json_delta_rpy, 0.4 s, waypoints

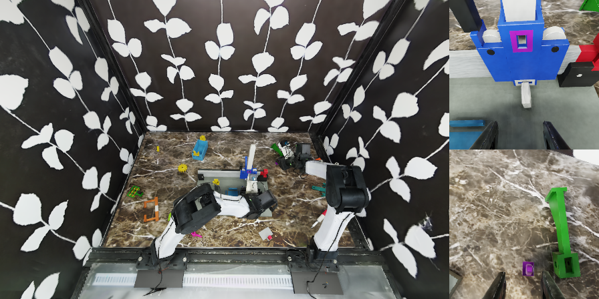R 481 -252 62, 64 32 -70, 44 -90 -1, 32. L 301 -64 60, 83 -1 -55, -2 -100 -2, 43. Camera -124 59 883, 63 0 -77, 1 -100 1

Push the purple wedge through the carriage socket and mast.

{"right": {"position": {"x": 12.6, "y": 0.9, "z": -13.4}, "rotation": {"roll": -0.5, "pitch": 0.2, "yaw": -1.3}}, "left": {"position": {"x": 0.0, "y": 0.1, "z": 0.0}, "rotation": {"roll": 0.1, "pitch": 0.0, "yaw": 0.0}, "grip": 0.48}}
